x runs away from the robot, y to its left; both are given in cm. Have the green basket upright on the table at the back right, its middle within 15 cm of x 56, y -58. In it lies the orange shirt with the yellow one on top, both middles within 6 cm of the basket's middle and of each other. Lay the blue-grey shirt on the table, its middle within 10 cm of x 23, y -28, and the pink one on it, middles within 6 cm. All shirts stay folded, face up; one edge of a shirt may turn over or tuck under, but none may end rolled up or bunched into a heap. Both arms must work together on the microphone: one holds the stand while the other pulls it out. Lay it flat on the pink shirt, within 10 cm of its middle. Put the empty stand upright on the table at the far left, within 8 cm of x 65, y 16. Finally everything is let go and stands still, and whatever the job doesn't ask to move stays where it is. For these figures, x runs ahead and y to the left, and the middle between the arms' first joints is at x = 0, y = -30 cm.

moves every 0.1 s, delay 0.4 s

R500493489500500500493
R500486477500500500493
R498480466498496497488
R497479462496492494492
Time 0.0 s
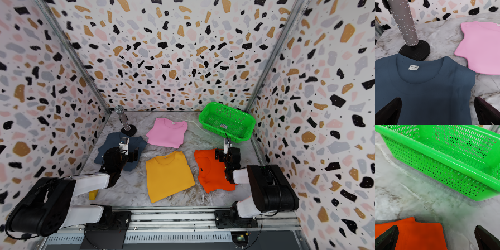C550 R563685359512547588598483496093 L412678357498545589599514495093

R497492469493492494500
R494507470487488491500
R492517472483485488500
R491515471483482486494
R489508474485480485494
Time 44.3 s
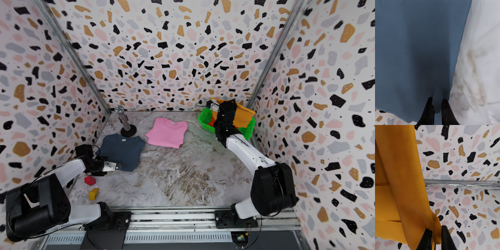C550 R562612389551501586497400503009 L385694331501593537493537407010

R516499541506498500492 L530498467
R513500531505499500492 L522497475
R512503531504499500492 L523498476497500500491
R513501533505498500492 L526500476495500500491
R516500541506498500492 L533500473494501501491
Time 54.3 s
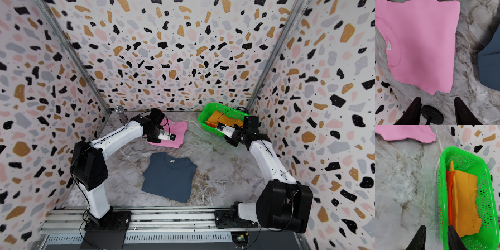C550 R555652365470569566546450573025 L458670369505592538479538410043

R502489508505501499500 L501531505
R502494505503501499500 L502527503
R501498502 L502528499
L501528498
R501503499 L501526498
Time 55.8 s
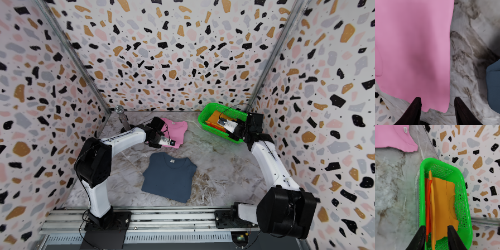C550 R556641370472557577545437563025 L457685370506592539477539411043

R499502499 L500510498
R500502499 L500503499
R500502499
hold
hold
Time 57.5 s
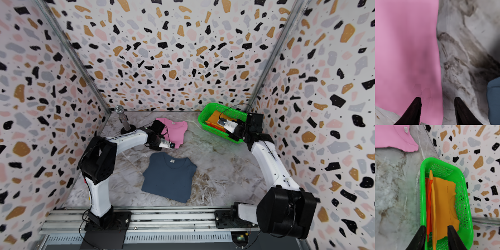C550 R556641370472558577545438564025 L456693369507593535477536410043

L500510501
L500511500
L500500500
L500500500500500500500
hold
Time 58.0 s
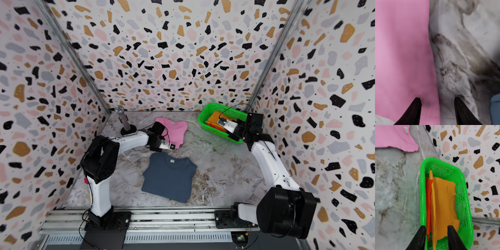C550 R556641370472558577545438564025 L456697369507593536477536410043

hold
L500503499500500500460
L500505499500500500460
L499506497498500501478
L496508492496500502492
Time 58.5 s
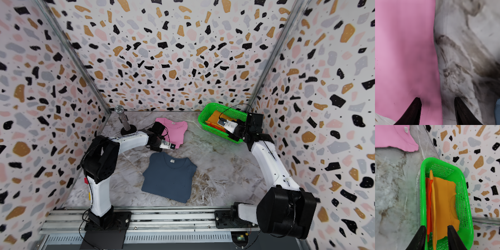C550 R556642370472558576545438564025 L457697370508593537477538410043

L496508492496500502492
L496508492496500502492
L496508492496500502492
L496508492496499502492
L496508492496499502492
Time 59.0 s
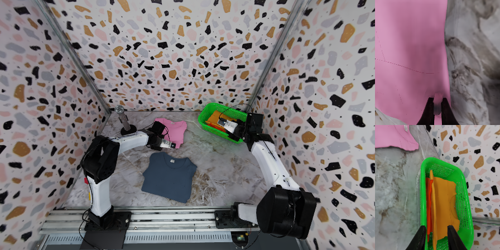C550 R556642370472558576545438564025 L458696372509591540477541412009

L496508492496499502492
L497507493497499501492
L497507493497499501492
L497507493497499501492
L497506494497499501492
L497498495503499500492
L498489497510499498492
L498479498516499497492
L499469501521499496492
L501460508525499495492
L506450516530500493492
L510441522534500492492
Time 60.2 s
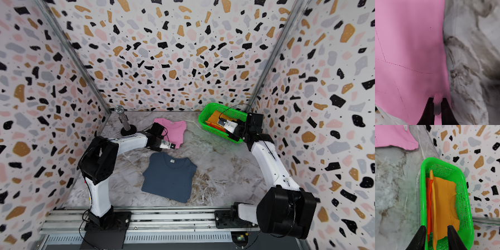C550 R556642370472558576545438564025 L457696371510589544477545414009

L513432528538501491492
L515434530534501492492
L515428532536501490492
L515432532531500491492
L514426530534500490492
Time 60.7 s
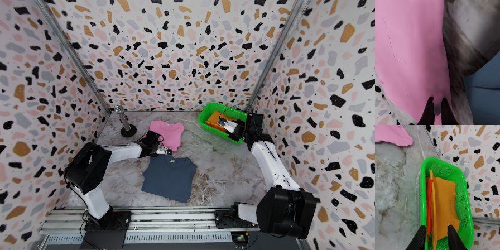C550 R556642370472558576545438564025 L453695365511582556479558421009

L514430528531500491492
L514425526535501490492
L513430525531501491492
L513424525534501490492
L514427524531500491492
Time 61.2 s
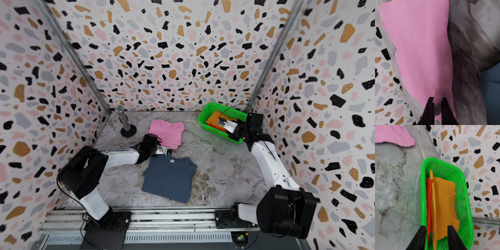C550 R556642370472558576545438564025 L454690368514570570481571433009

L513431522527500491492
L513425521531500490492
L511429519529500491492
L511423518533500490492
L511425518530500490492
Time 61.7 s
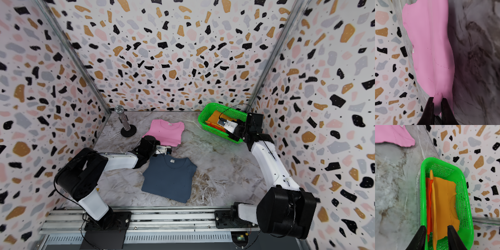C550 R556642370472558576545438564025 L454685370516558580483581444009

L510429517527500491492
L509421516531500490492
L509425514529500490492
L508417513534500489492
L508421513530500490492
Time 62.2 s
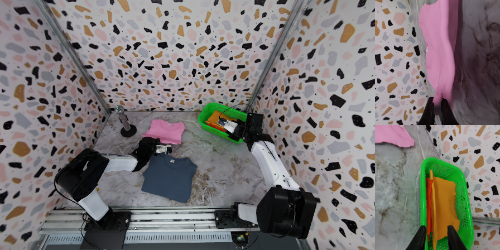C550 R556642370472558576545438564025 L455680371518547586485588455009

L508426512527499491492
L507412509529499490492
L506417507527499490492
L505421507525499491492
L503407505529499490492
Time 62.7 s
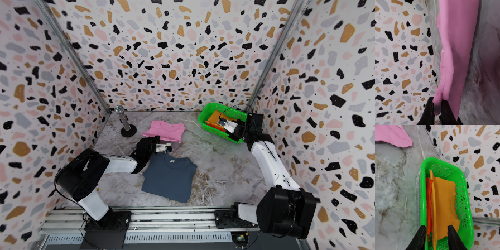C550 R556642370472558576545438564025 L456674373521534592487594468009

L503415504527499490492
L503419504526499490492
L503405499526498490492
L502413498523498491492
L502417499522498491492
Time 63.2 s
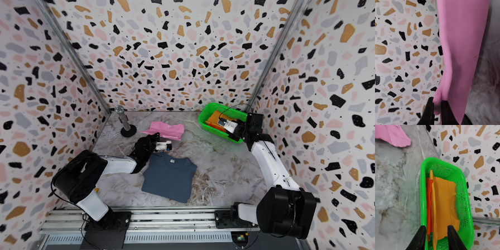C550 R556642370472558576545438564025 L457667374522526594489596476009

L501406497523498491492
L501416498521498492492
L501418499521498492492
L501423502521498491492
L502410495520498491492
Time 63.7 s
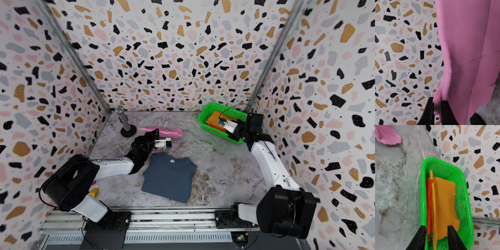C550 R556642370472558576545438564025 L457657373523518596491598484009

L502412495519498491492
L501412496520498491492
L500422499520498490492
L500413493518498492492
L500416493518498492492
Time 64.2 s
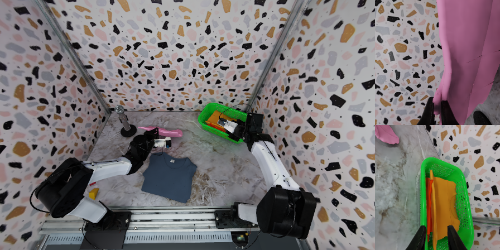C550 R556642370472558576545438564025 L457652371523517596490598485009

L499415494519498491492
L498423497520498490492
L498421494518498491492
L498423494518498491492
L498424495518498491492
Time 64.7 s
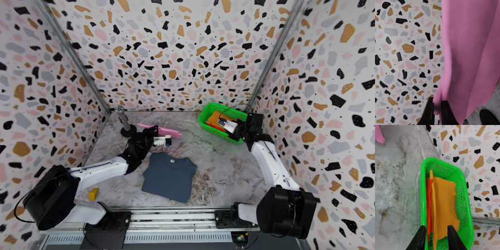C550 R556642370472558576545438564025 L458644369524516596490599486009

L498426497519498490492
L498417493520498490492
L499416493520498490492
L498417494520498490492
L497421496521497489492
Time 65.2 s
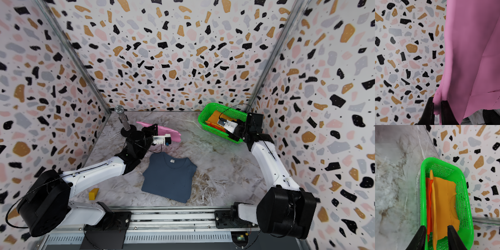C550 R556642370472558576545438564025 L458641368524516596489598486009

L496426497520497489492
L497427497520497489492
L497427497520498489492
L497431496519498489492
L497445497516499491492
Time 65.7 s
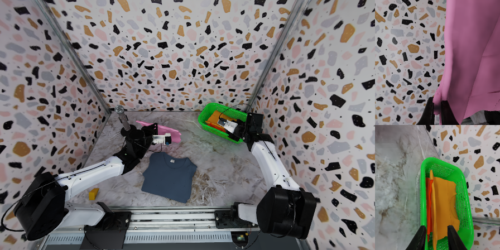C550 R556642370472558576545438564025 L459638368523517596489598486009

L498465498511499493492
L500483500507500496492
L501494501503500498492
L501497501
hold
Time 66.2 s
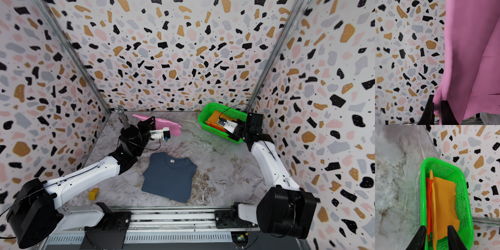C550 R556642370472558576545438564025 L458623367522503598495600498009

L501502501
L502503501
L502504501
L501504501
L501504501
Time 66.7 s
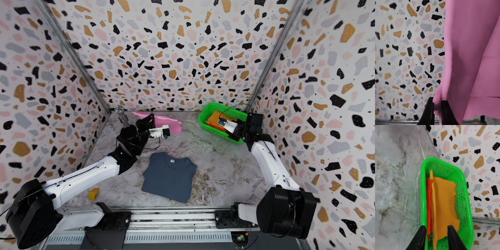C550 R556642370472558576545438564025 L458619367522497598498600503009

L501504501
L501504501
L501503501
L500502500
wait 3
L510499493500501500492
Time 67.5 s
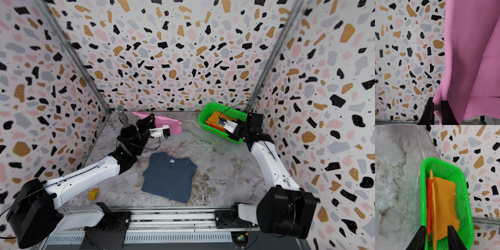C550 R556642370472558576545438564025 L458619367522498598498600503009

L520497485
L530494477501502500492
L532492475
L529489475501499500492
L515490486501497500492
L514496485500497501492
L516502481499497502492
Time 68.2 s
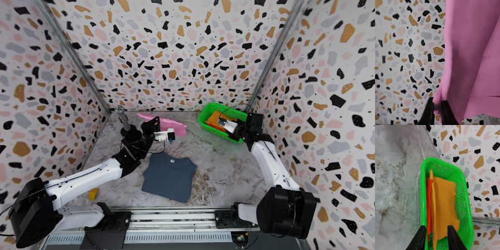C550 R556642370472558576545438564025 L467619361526498596498600503009

L521504476499497502492
L517514472498499502492
L505523473498497502492
L493528478498495502492
L487536477497495502492
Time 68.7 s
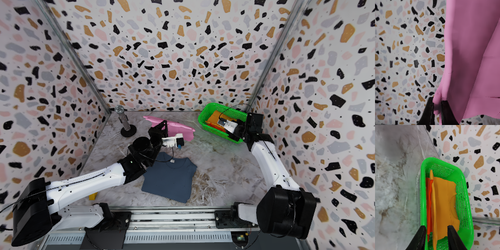C550 R556642370472558576545438564025 L477616352528496596500600504009

L484533475497496501492
L483527476498497499492
L483525475495497498492
L483525475492497497492
L484527476491497498492
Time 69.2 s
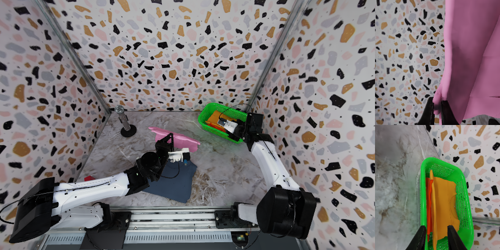C550 R556642370472558576545438564025 L482628341529501596494600500009

L483534476485497502492
L482542476480496506492
L482546477476497509492
L483547478473497512492
L482546478472497513492
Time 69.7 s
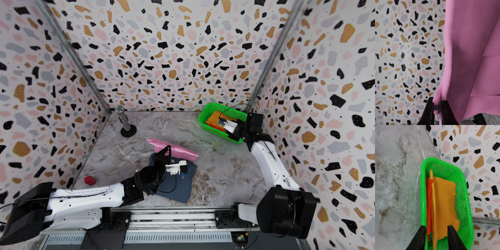C550 R556642370472558576545438564025 L480636331530507595496600494009

L481547476471498513492
L480549473471498513492
L479550471471498513492
L479553468472499513492
L478556465473499514492
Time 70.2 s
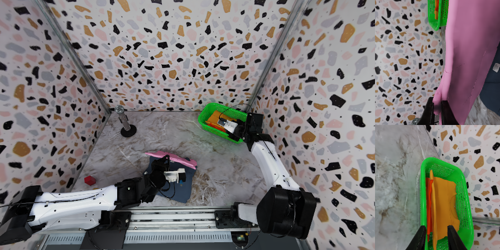C550 R556642370472558576545438564025 L478647323528533590491594468009

L478547470478499512492
L478545470480498512492
L478544470482498511492
L479542472484498511492
L477544471484499511492
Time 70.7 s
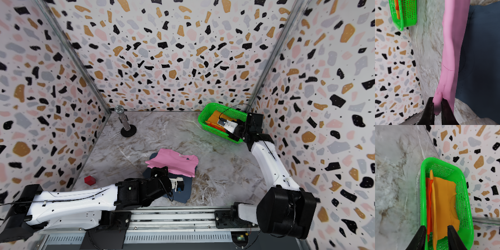C550 R556642370472558576545438564025 L475661313525561576484579441009

L475543473485499511492
L474542474486499512492
L474538477487499512492
L475531483490499512492
L474528485492499512492
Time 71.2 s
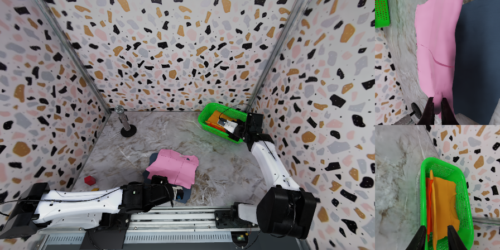C550 R556642370472558576545438564025 L474671304523574563482567428009

L474526486493499512492
L474527486493499512492
L474526487493499512492
L474525488493499512492
L474524488494499512492
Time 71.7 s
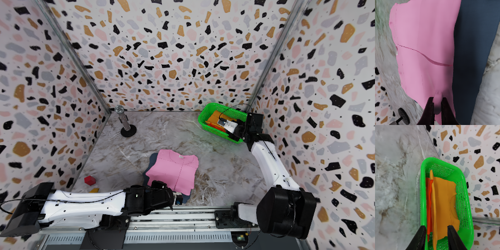C550 R556642370472558576545438564025 L473678299522580555481559422009

L474524488494499512492
L474522489495500512492
L474520492496500512492
L475517494496499512492
L476516495497499511492
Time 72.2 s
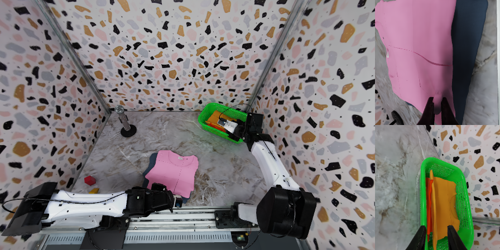C550 R556642370472558576545438564025 L473681296522583551480555419009

L476516495497499511492
L476515495497499511492
L477514496498499511492
L481510497498499509492
L486506498499500506492
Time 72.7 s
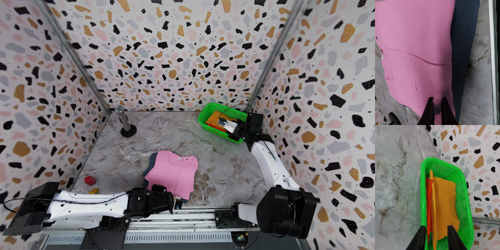C550 R556642370472558576545438564025 L472683295521584549479553418009

L492502499500500503492
L497500500
hold
L502498501
L502498501
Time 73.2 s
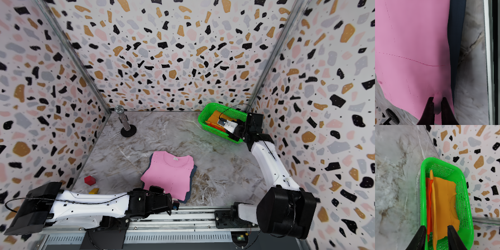C550 R556642370472558576545438564025 L466687294513587548475549417009

L502498501
L502498501
L502498501
L502498501
L502498501
L502498501
L502498501
L502498500
L502498500
L502498501
L502499501
L501499500
hold
L501499500500500500527
L501500500500500500527
L501500500500500500521
hold
